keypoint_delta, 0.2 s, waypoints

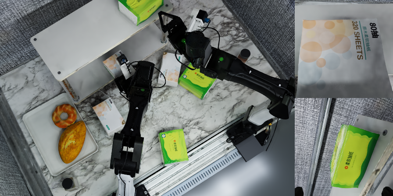R 60 1044 593, -54 16 83, 33 94 3, 89. L -97 1331 515, -45 65 61, 81 1 59, 77. Camera 1465, 0 96 29, 100 0 0

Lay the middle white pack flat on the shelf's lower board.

R510490500473517484500515493 L483510533495498496510500510
